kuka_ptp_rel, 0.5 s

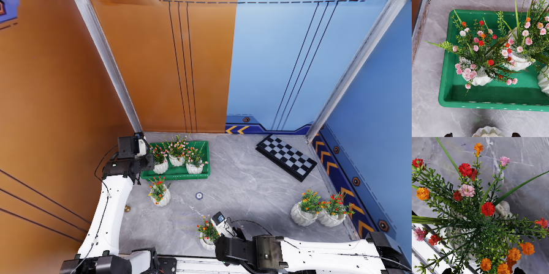R joints 85 82 57 -34 21 42, 88 35 136, 40 43 -81, 63 -77 -10, 46. L joints 8 74 74 -48 0 0, 346 355 258, 65 9 -75, 14 -99 1, 43. Camera -65 74 852, 68 4 -73, 4 -100 -1

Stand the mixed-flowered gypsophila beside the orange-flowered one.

R: PTP_REL {A1 -0.10, A2 2.82, A3 1.05, A4 2.20, A5 -0.58, A6 -1.56}
R: GRIP(45.6)
L: PTP_REL {A1 0.00, A2 -0.19, A3 -0.05, A4 0.03, A5 -0.31, A6 0.13}
L: GRIP(43.8)
